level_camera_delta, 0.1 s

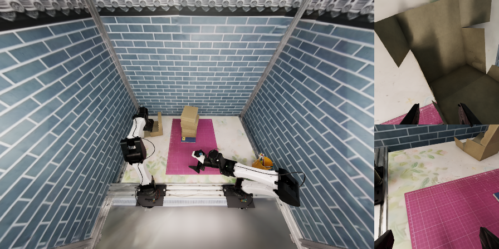R 44 719 281, -86 42 29, 31 0 95, 93. L -311 728 576, -2 92 39, 8 -39 92, 45. Camera 884, 1 76 64, 100 -1 0

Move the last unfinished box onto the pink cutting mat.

R500500500500500500501 L503525482477475495501
